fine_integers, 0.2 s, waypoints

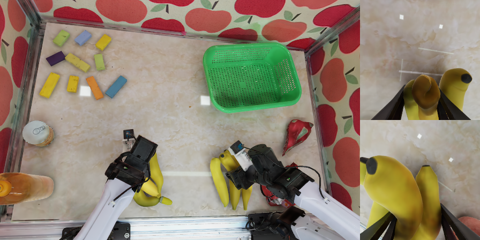R 189 -166 33, 21 21 -95, 53 -85 -8, 69. L 215 190 41, 21 -7 -98, 10 -99 10, 51. Camera 149 194 849, 26 -19 -95, -5 -98 19
18864,-16573,3280,-28536,-7982,-3900,6943,21468,19034,4055,30364,1750,3102,5081

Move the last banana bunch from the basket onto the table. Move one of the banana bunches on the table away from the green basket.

18870,-16576,3275,-28541,-7982,-3903,3419,21460,19027,4054,30364,1750,3102,1460
